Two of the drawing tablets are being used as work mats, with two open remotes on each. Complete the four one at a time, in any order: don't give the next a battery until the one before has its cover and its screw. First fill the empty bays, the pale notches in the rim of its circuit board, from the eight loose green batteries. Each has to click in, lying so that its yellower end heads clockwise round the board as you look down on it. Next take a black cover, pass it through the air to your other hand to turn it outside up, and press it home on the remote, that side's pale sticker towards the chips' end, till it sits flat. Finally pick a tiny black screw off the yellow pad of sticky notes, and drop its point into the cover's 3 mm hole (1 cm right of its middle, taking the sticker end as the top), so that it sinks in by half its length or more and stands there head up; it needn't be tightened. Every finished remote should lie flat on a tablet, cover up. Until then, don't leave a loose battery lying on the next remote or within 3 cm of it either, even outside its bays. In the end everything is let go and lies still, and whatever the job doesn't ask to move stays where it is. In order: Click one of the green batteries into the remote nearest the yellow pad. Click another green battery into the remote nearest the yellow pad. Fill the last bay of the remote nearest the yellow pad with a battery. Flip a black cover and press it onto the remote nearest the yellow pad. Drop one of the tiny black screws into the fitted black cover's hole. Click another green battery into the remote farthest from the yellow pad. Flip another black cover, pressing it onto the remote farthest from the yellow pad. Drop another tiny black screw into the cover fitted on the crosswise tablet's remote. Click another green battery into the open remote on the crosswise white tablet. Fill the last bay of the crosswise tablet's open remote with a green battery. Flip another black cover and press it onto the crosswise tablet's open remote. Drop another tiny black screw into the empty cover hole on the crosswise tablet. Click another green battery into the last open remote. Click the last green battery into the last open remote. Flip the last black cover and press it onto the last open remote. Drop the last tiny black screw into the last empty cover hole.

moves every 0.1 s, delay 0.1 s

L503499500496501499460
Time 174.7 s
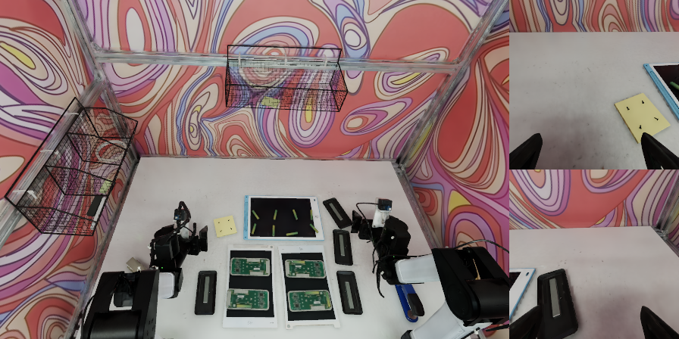C549 R607699380504531595600504495091 L459704368516540590599494486091

L505498501492501498460
L516495503486502497460
L527490507482504496473
L540493506476505497483
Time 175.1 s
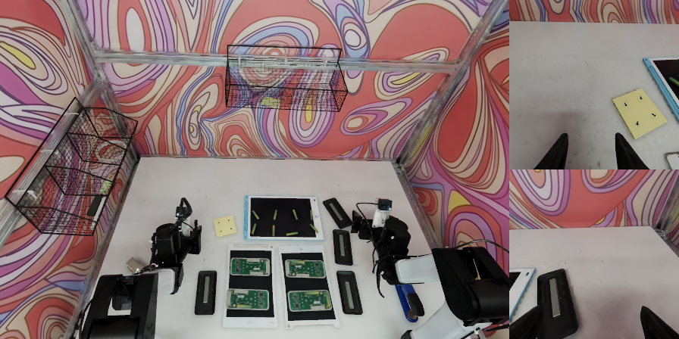C549 R607699380504531595600504495091 L462704369518547586598491485035

L544502502469504499500
L549511497464503502500
L551519494461503505500
L550526491459503508500
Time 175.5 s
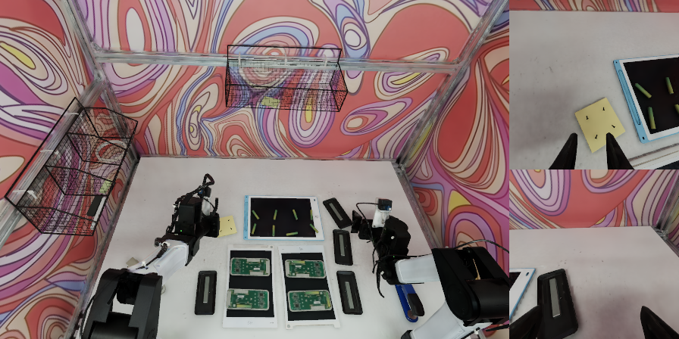C549 R607699380504531595600504495091 L479698375526564572597486478025

L548525488459503511500
L542523487462502513500
L538521486465502514500
L530522483467502516500
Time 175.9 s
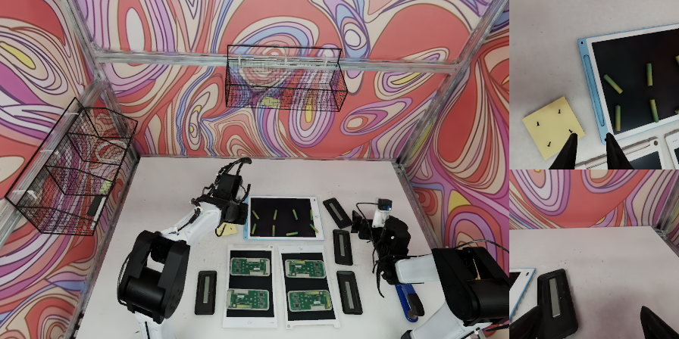C549 R607699380504531595600504495091 L499702379524586545596486476025

L525521483469503517500
L516521481473503516500
L508519479476502515500
L498517478480501513500
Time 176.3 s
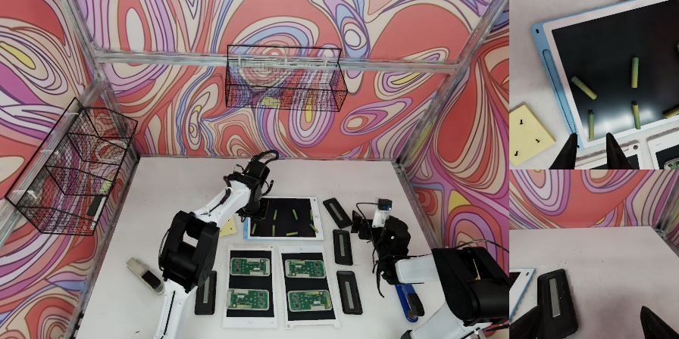C549 R607699380504531595600504495091 L511707380515596523596492473025

L494513481484501511500
L492509483488500509500
L493505485492500507500
L494502488494500505500
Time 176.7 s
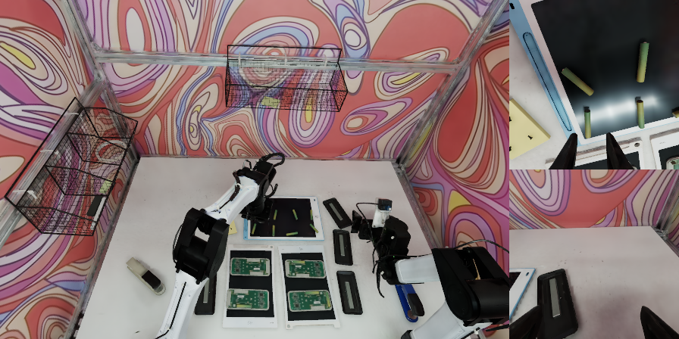C549 R607699380504531595600504495091 L512710378508599512596496473025

L496501490496500504500
L496501492496500503500
L497501493497500503500
L498501494497500502500
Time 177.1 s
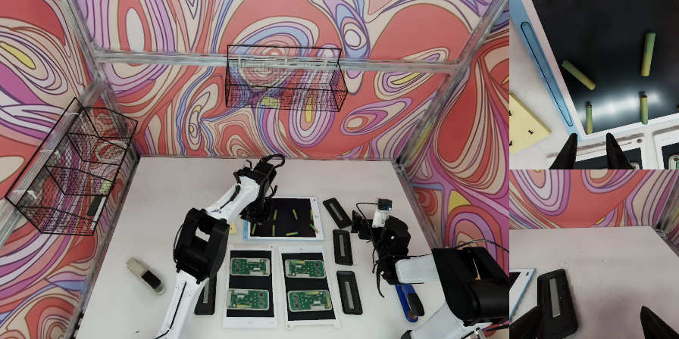C549 R607699380504531595600504495091 L511710377506599510596497473025

L499501496
L499501498
hold
hold
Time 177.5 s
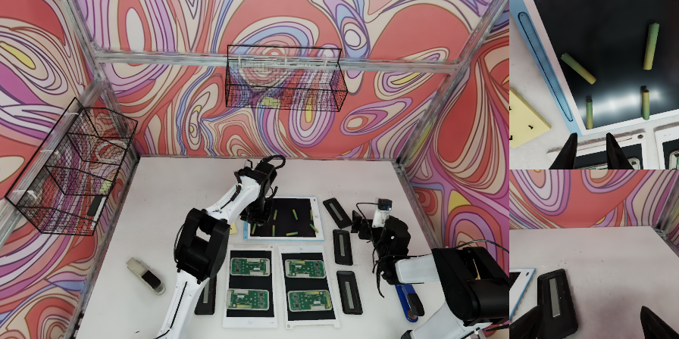C549 R607699380504531595600504495091 L511710376504600508596498473025

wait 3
L500507502
L500514503500499500500
L500520503499499501500
L499525501498499502500
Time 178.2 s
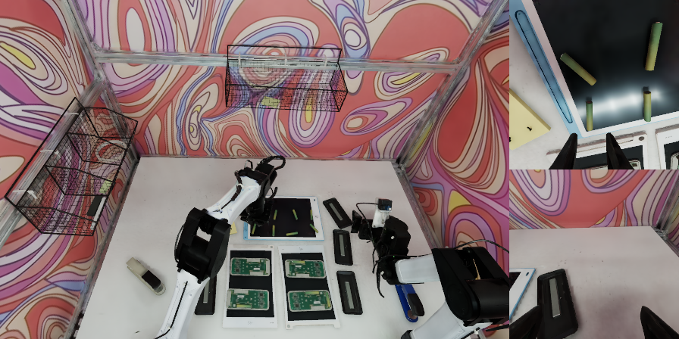C549 R607699380504531595600504495091 L511712376504600507596498473025

L498524499497499502500
L498520499497500502500
L498514498
L498509499
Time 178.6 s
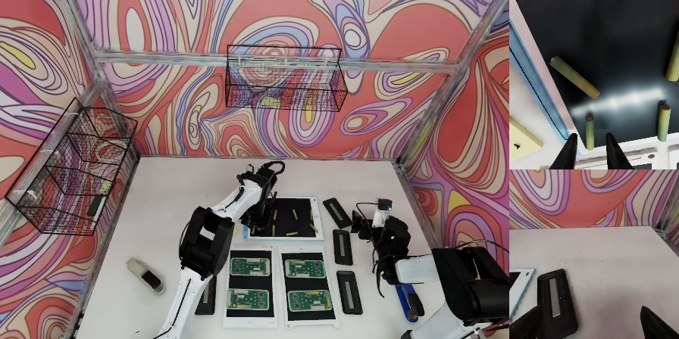C549 R607699380504531595600504495091 L510718376502600504596499473025

L499504500
L499503500
L499503500
L498503500
L498503499
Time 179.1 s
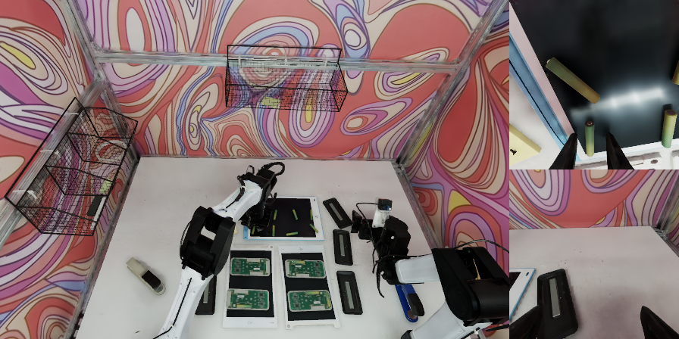C549 R607699380504531595600504495091 L510719376501600503596500473025

L499502499
hold
hold
hold
L499499500500500500475
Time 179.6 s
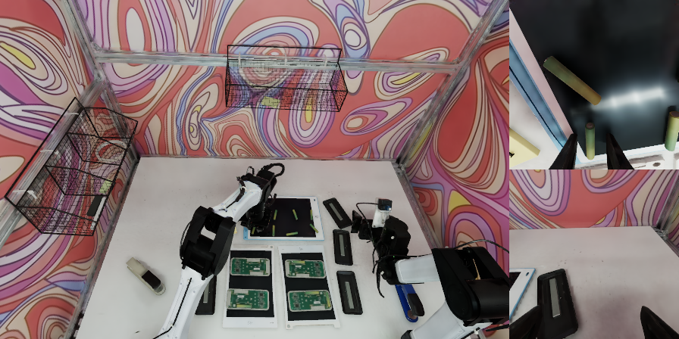C549 R607699380504531595600504495091 L510720375501600503596500473025

L500499500500500500475
L500500499500500500491
L500499499500500500494
L500499499500500500494
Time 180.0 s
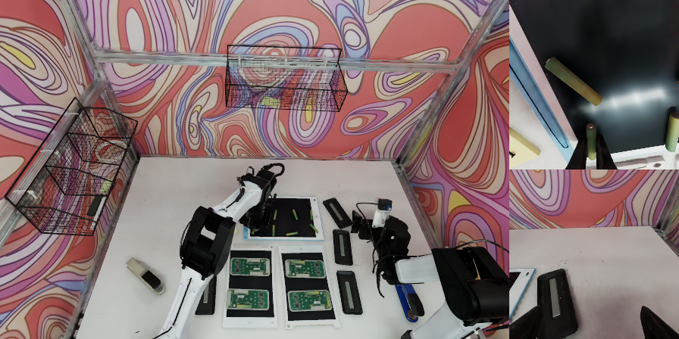C549 R607699380504531595600504495091 L510720376501600504596500473007

L500500499500500500494
L502487494500494499494
L504474488500489498494
L512465467500484498494
L521457449502482496494
L529461435503484495494
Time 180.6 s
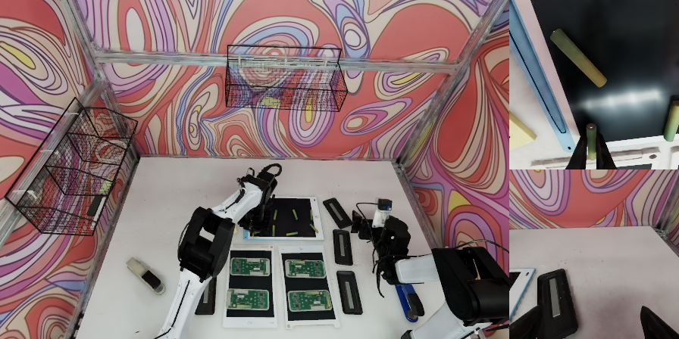C549 R607699380504531595600504495091 L510718369499600501598501482007

L534470435505485494494
L530488448505487494494
L525502459504489495494
L518507478504491495494
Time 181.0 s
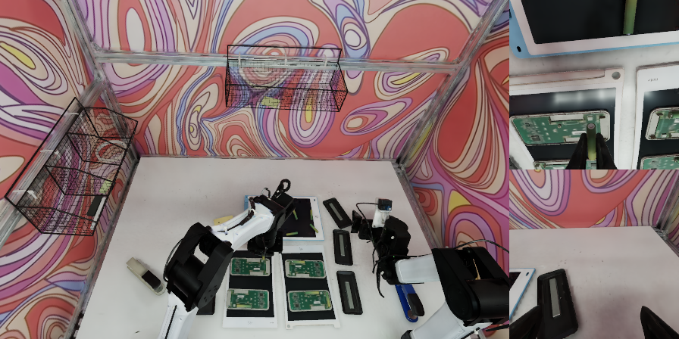C549 R607699380504531595600504495091 L518712346500600502600500491007

L514506491504494495494
L510502502504495496494
L508500505503496497494
L506496505502497498494
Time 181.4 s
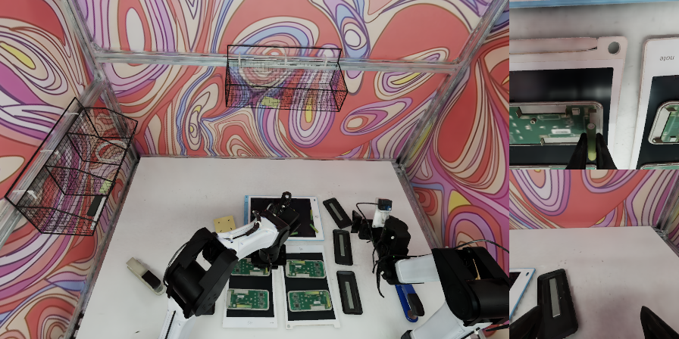C549 R607699380504531595600504495091 L520717340500600503600500496007

L504496504
L503496503
L503496502
L504496502
L503496502
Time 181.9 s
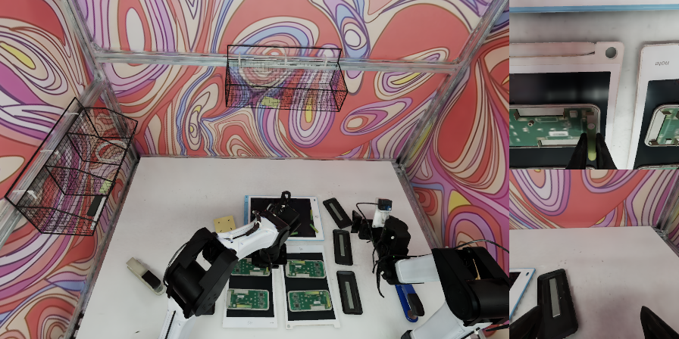C549 R607699380504531595600504495091 L520717341501600504600499497007

L503496502
L503496502
L503496502
L503497502
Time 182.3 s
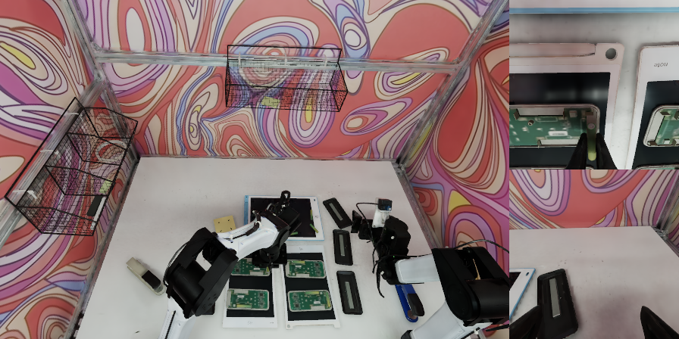C549 R607699380504531595600504495091 L521717341502600504600499498007

hold
hold
L499501498
L499501498
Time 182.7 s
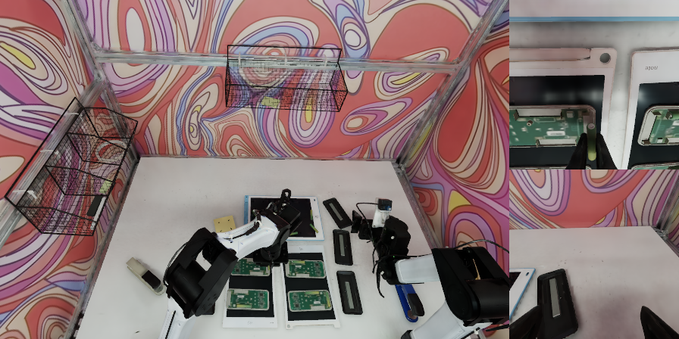C549 R607699380504531595600504495091 L521716342502600505600498498007

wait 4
L498504499
L497507499499500501494
L497507499
L497507499
L497507499
L497507499
L497506499
L498505500
L499503501
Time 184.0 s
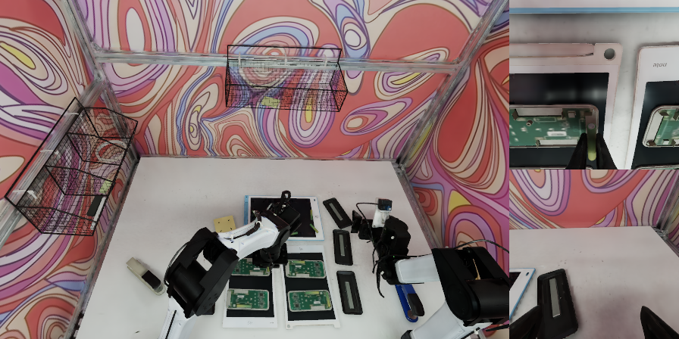C549 R607699380504531595600504495091 L521717341501600503600499498007

hold
hold
hold
hold
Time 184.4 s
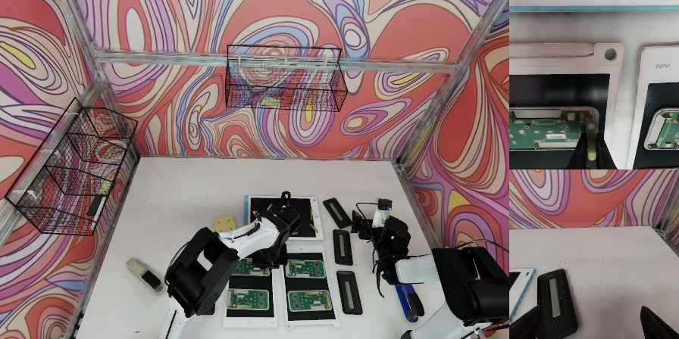C549 R607699380504531595600504495091 L521718341501600504600499498007

L499501500
L499502499
L499503499499500501494
L499503499
L497508497498500503494
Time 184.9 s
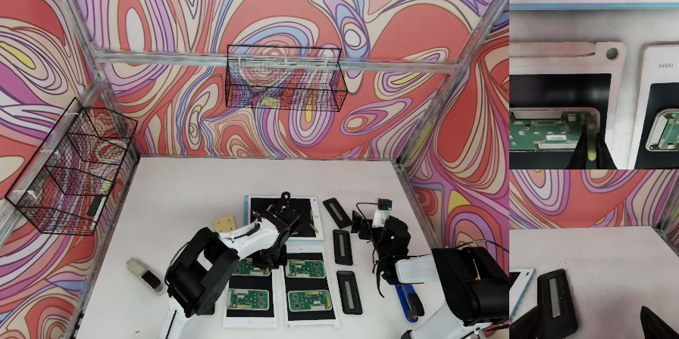C549 R607699380504531595600504495091 L521718341501600503600499498007

L494514495496500504494
L488524488493500507494
L483535481489500509494
L483534481489500509494
L484532481490500509494
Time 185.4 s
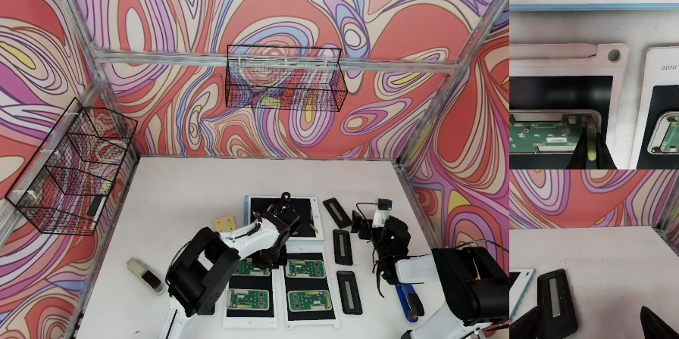C549 R607699380504531595600504495091 L520719341500600503600500498007

L484529481490500508494
L484529481490500508494
L484529482490500508494
L484529481490500508494
L484529481490500508494
L484529481490500508494
L488523486493500506494
L492517491495500504494
L496508496498500502514
L500499500500500500511
L500498500501500499508
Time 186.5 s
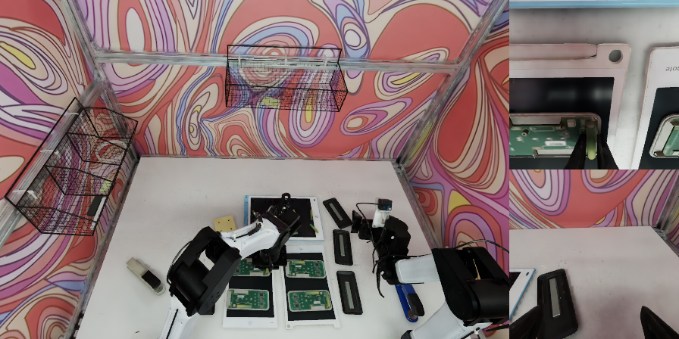C549 R607699380504531595600504495091 L521720341500600503600500498013

L499496499
L499490499502500499500
L499484499503500498500
L499476500505500496500
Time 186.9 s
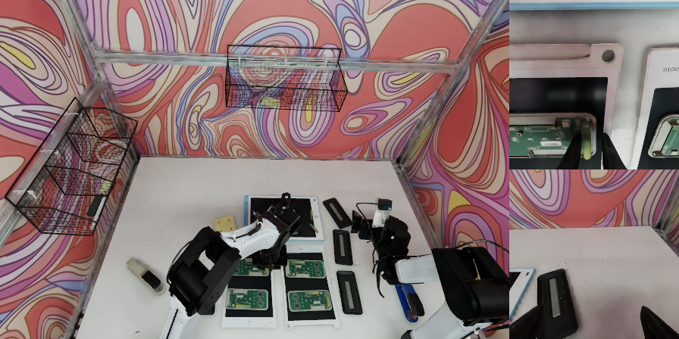C549 R607699380504531595600504495091 L521720341500600503600500498017

L499469501506500494500
L503463512509501495507
L507461523510503496507
L510467543512503498505
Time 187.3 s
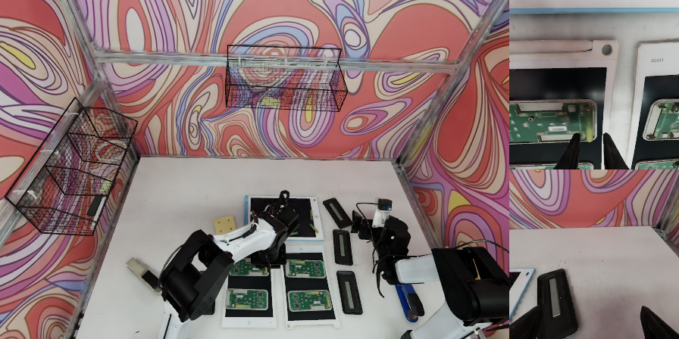C549 R607699380504531595600504495091 L520715341503600507600497497022

L512471560515503499500
L511485571515501501500
L508497572514501503500
L507504562512501502500
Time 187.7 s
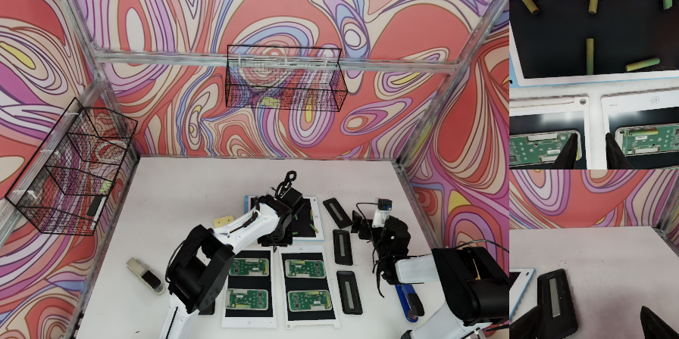C549 R607699380504531595600504495091 L526708358507598521600494495024

L507505554512501501500
L504505536509501501500
L503504526508501500500
L502499516506500500500
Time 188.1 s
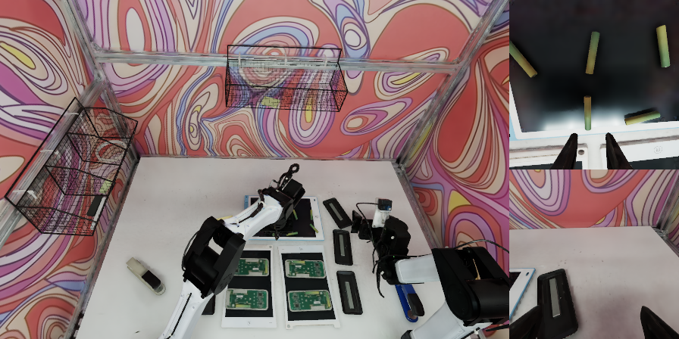C549 R607699380504531595600504495091 L528713371505596527600497493024

L501496513505500499500
L500495511504499500500
L499496510504499500500
L499496509503499500500
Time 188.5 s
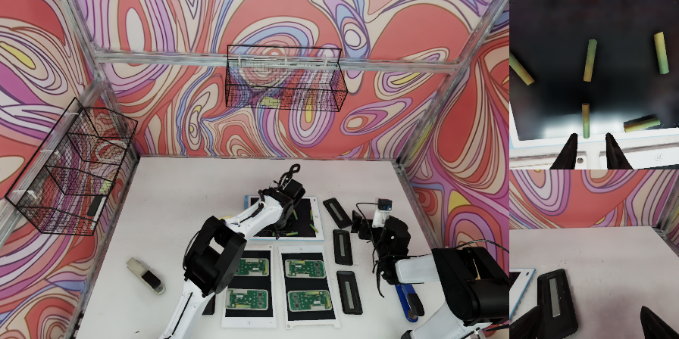C549 R607699380504531595600504495091 L529713372505596529600497493024

L500496509503499499500
L500496508
L500496507
L500496505
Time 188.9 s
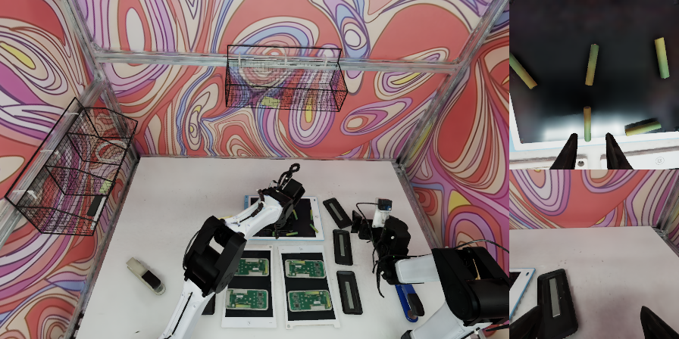C549 R607699380504531595600504495091 L528713373505595530600497493024

L501497503
hold
hold
hold
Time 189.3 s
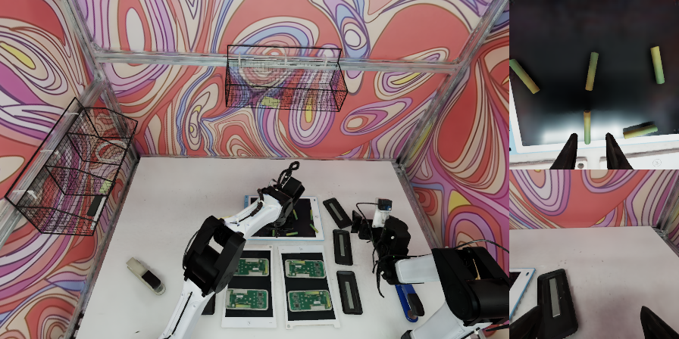C549 R607699380504531595600504495091 L529712375506595532600496493024

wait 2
L498509500499500502500
L496518501497500503500
L496522499496500503500
L495522498496500503500
L497513498498500502500
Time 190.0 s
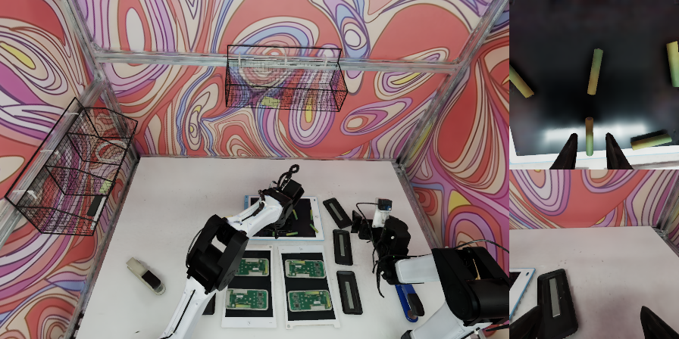C549 R607699380504531595600504495091 L528717375503596529600499493024

L498507498
L499504498
L499504498
L498504497
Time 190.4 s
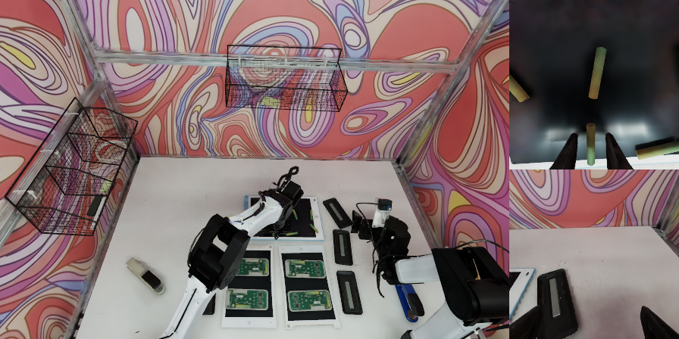C549 R607699380504531595600504495091 L528719375503596528600499493024

L498504497
L498504496
L498504496
L498504497
L499502497
hold
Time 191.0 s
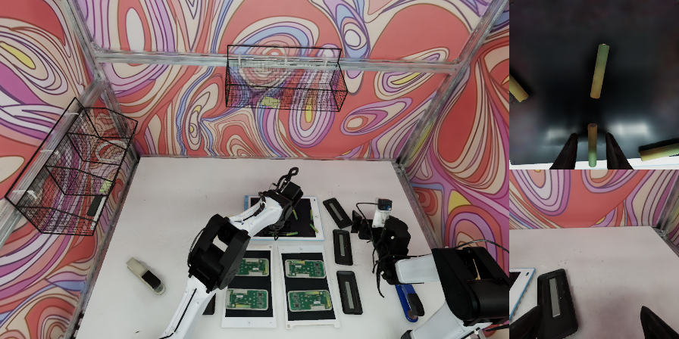C549 R607699380504531595600504495091 L527720375502596528600500493024

hold
L500501499499500500475
L500501499499500500475
L500501499499500500492
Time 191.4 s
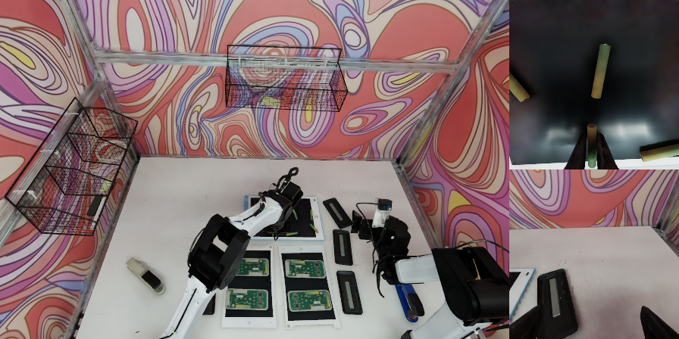C549 R607699380504531595600504495091 L527720375502596528600500494007

L500501499499500500494
L500501499499500500494
L500500499499500500494
L499489496498516503494
L498478493497531505494
L493469485497546505494
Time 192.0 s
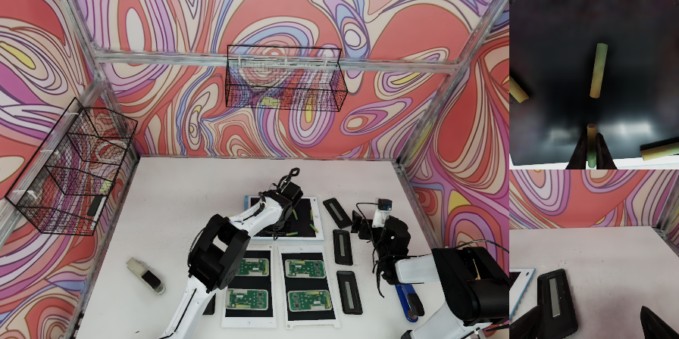C549 R607699380504531595600504495091 L527720374502596527599502487007

L489461479497554503494
L485458473498558500494
L486458471500560497494
L488466469503562495494
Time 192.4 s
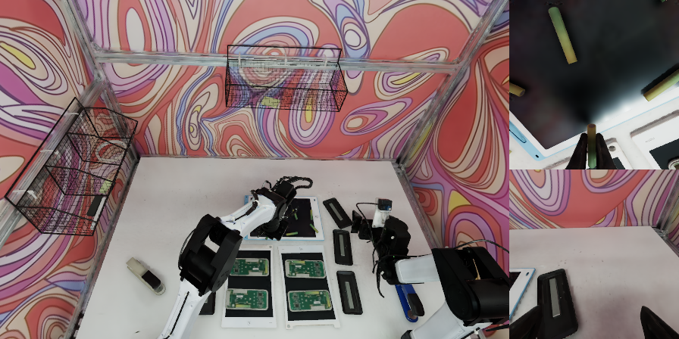C549 R607699380504531595600504495091 L522715368508598518581504442007

L489474467504563494494
L488482468506561492494
L489484471509558490494
L490490475509547489494
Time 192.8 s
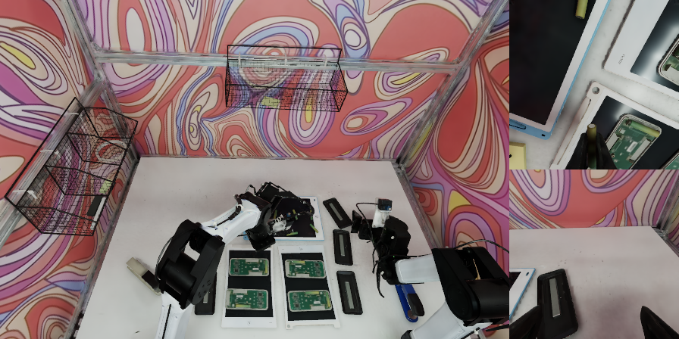C549 R607699380504531595600504495091 L514712355517598506537500407007

L493495479509538489494
L499498489507524490494
L503500495506515492494
L506498501505508493494
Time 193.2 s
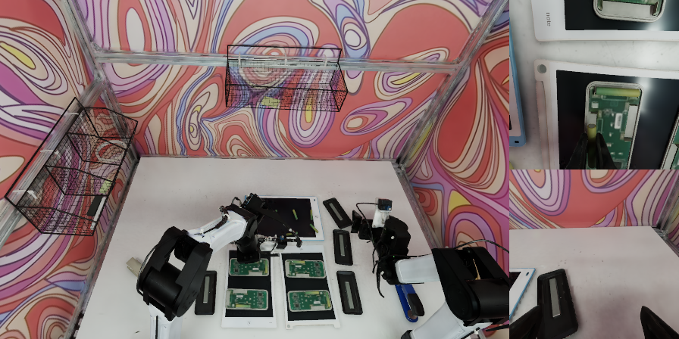C549 R607699380504531595600504495091 L509716347522597500504499400007

L507497503503504494494
L507494504503502494494
L507492503502501494494
L506493502501501495494
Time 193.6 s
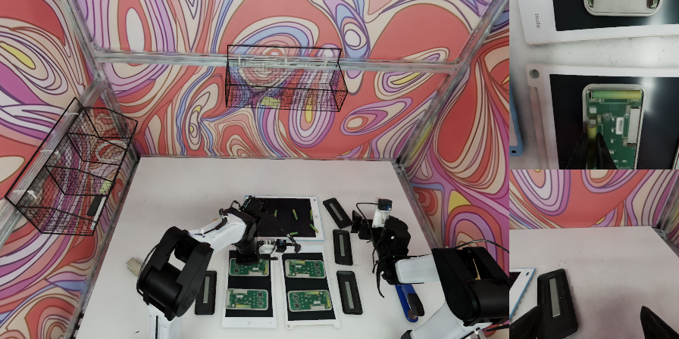C549 R607699380504531595600504495091 L509718347524597501499502400007

L505493501501501495494
L505493501501501496494
L505493501501501496494
L504493501501500496494
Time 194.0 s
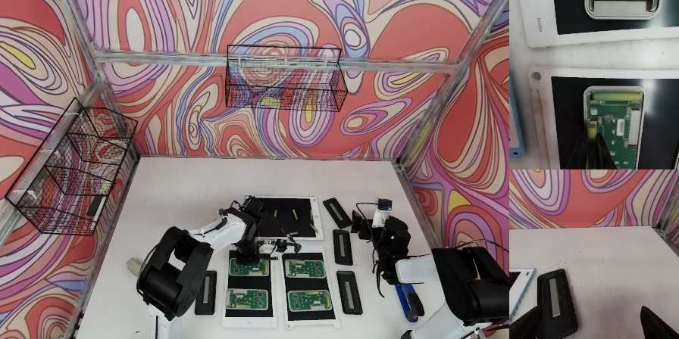C549 R607699380504531595600504495091 L510718347525597501499502400007

L503493501501500497494
L502494501
L501494501
L500495501
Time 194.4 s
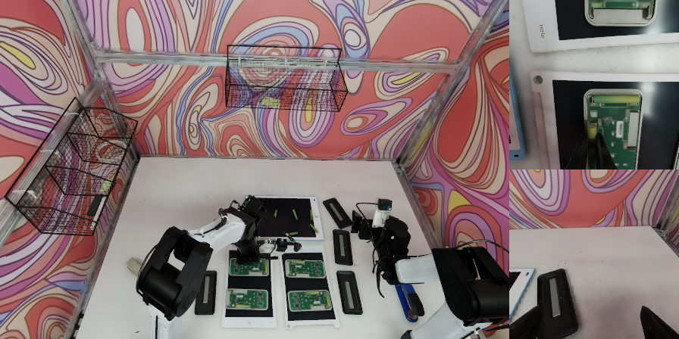C549 R607699380504531595600504495091 L510717347527596501499502400007

L500497501
hold
hold
hold
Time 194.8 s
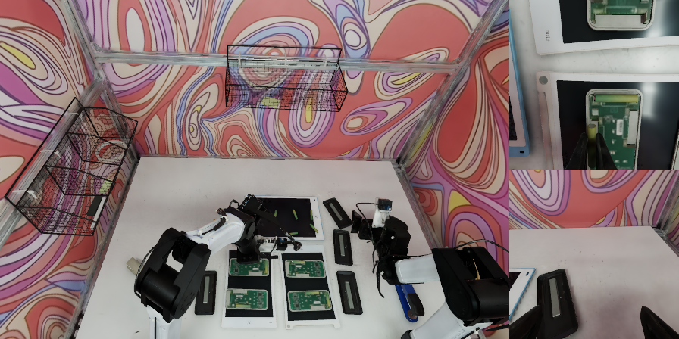C549 R607699380504531595600504495091 L511716347528596502499503400007

L497503500499500501494
L494506499498500501494
L494506499
L496506498
L498505497
L499505497
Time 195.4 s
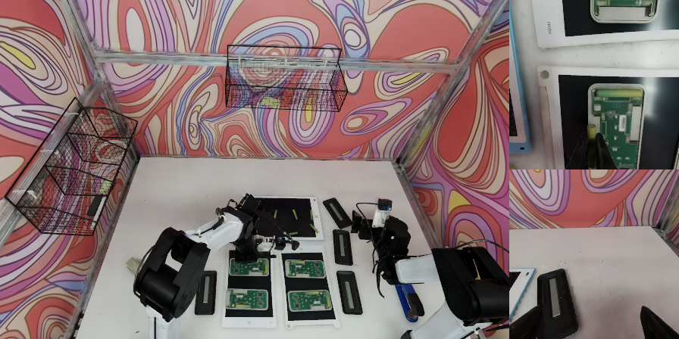C549 R607699380504531595600504495091 L509716348528596502499503400007

L499505497
L499505497
L500504498
L500504498
L500504498
L499504498
L499504499
L499503499
L500502499
hold
